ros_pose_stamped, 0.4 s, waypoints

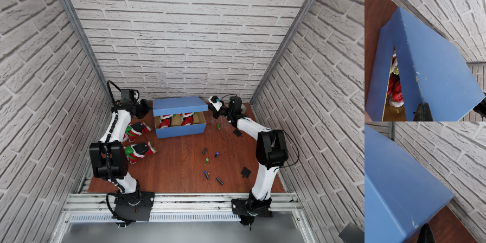R 529 -67 202, 57 76 -30, 82 -49 30, 0. L 442 283 237, 67 -41 -62, 27 -64 72, 0. Camera -135 83 886, 61 1 -79, 7 -100 4
right_pose: {position: {x: 0.5292, y: -0.0671, z: 0.2024}, orientation: {x: -0.656, y: -0.470, z: -0.563, w: 0.178}}
right_gripper: {position: 0.0000}
left_pose: {position: {x: 0.4421, y: 0.2829, z: 0.2366}, orientation: {x: 0.858, y: 0.267, z: 0.287, w: 0.331}}
left_gripper: {position: 0.0000}

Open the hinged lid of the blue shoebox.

right_pose: {position: {x: 0.5919, y: -0.0232, z: 0.2778}, orientation: {x: -0.550, y: -0.470, z: -0.676, w: 0.140}}
left_pose: {position: {x: 0.5090, y: 0.2819, z: 0.2939}, orientation: {x: 0.850, y: 0.216, z: 0.349, w: 0.330}}
